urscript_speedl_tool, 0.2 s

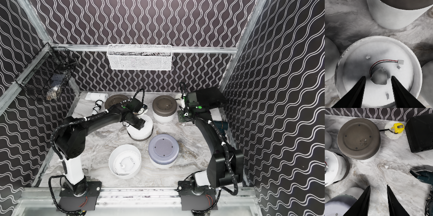R 144 702 499, -9 85 51, 99 1 16, 34. L -126 797 503, 21 93 30, 83 -1 -56, 53. Camera 885, 2 78 62, 100 -3 0

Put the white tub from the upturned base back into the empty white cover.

speedl(in_tool([0.000, 0.000, 0.000, 0.00, 0.00, 0.00]), a=5) # right
rq_move(163) # right
speedl(in_tool([0.002, -0.003, -0.002, 0.00, 0.00, 0.00]), a=5) # left
rq_move(108) # left
